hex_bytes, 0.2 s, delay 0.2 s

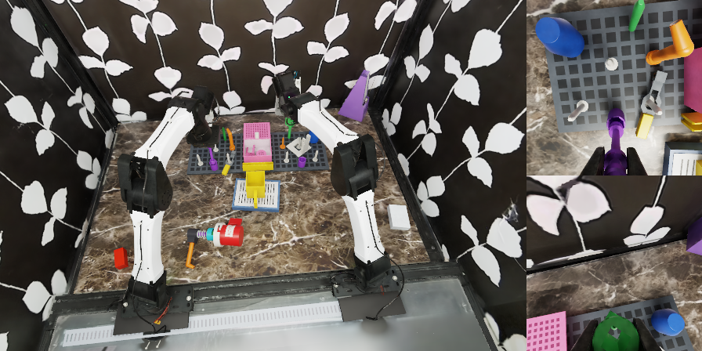R 96 694 755, 13 64 76, 98 0 -17, 27. L -198 746 620, 3 96 28, 100 -1 -5, 17. Camera 880, -1 84 55, 100 1 0

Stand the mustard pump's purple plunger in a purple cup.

7C97FD82A7E9802806FFF7FE800806800800800FFF
